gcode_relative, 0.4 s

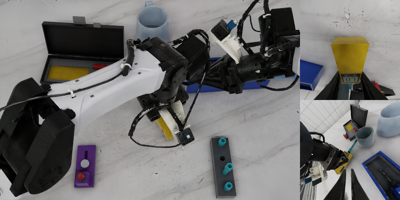R 382 -119 119, 9 85 -51, 81 -36 -46, 10. L 343 -22 43, 16 3 -99, -48 88 -5, 44. Camera 10 -4 703, 47 1 -88, 0 -100 -1

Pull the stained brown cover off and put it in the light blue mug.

T1 G91 G1 X0.0 Y0.0 Z0.0 A0.0 B0.0 C0.0 S9.5
T2 G91 G1 X-0.4 Y0.9 Z-3.8 A0.0 B0.3 C0.0 S37.9
